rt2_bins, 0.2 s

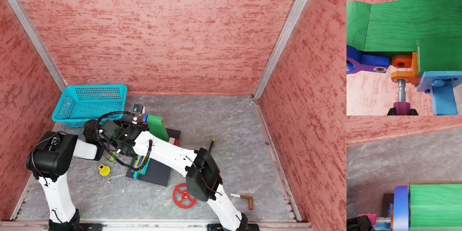R 365 54 219, 85 -21 -49, -24 -97 0, 10. L 409 99 152, 40 -92 0, 0 0 -100, 13. Camera -123 -66 882, 63 -1 -78, 0 -100 1

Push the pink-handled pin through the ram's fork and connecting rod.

0 128 128 128 128 128 128 255 128 128 128 128 128 128 255
